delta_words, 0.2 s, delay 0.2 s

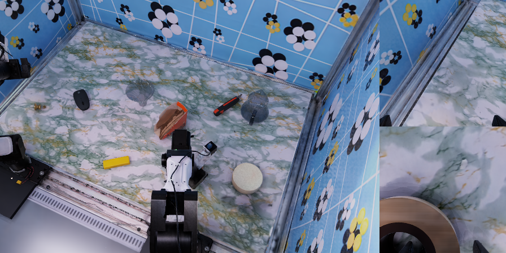R 21 980 424, 29 93 23, 66 -2 -75, 51. L -620 822 765, -8 65 75, 99 1 10, 93. Camera 1011, 0 85 53, 100 0 0

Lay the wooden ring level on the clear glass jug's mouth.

R left 1 down 4 away 2 ccw 1 tipleft 1 close 7 L right 0 tipaway 0
